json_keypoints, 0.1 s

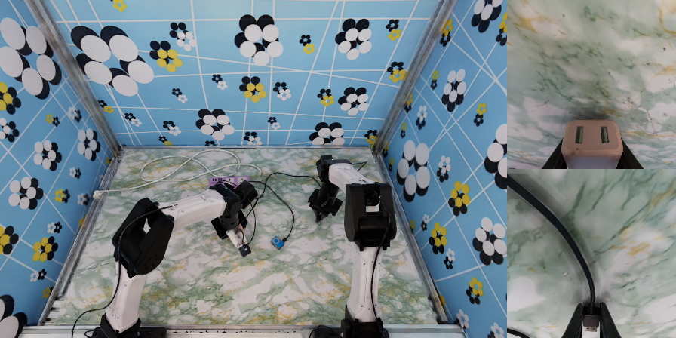R 395 -277 14, -8 3 -100, -57 -82 2, 14. L 326 44 29, 15 5 -99, -51 86 -3, 41. Camera -123 -45 893, 64 1 -77, 1 -100 -1
{"right": {"points": [404.0, -281.2, 133.7, 404.5, -263.1, 13.9, 385.0, -291.2, 14.5]}, "left": {"points": [308.5, 38.2, 147.1, 311.0, 70.3, 27.5, 342.0, 17.6, 29.7]}}

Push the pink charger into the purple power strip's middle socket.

{"right": {"points": [406.9, -282.1, 159.7, 405.7, -270.0, 39.9, 394.2, -286.4, 40.1]}, "left": {"points": [316.8, 54.2, 183.2, 336.4, 49.3, 64.5, 348.8, 34.2, 68.9]}}
